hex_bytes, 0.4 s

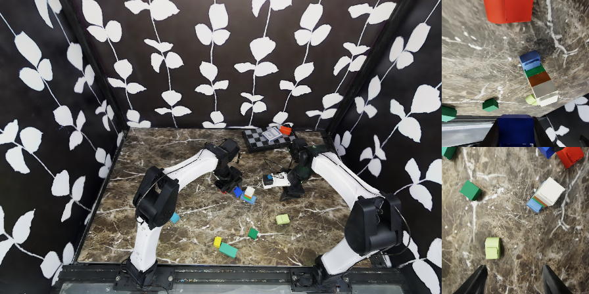R 238 751 396, -33 94 -5, -11 2 99, 60. L 74 786 420, 45 88 -14, 71 -25 66, 31. Camera 898, 1 77 64, 100 -1 0

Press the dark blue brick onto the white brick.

80080080080080080056F842A889298095A14FBFFF
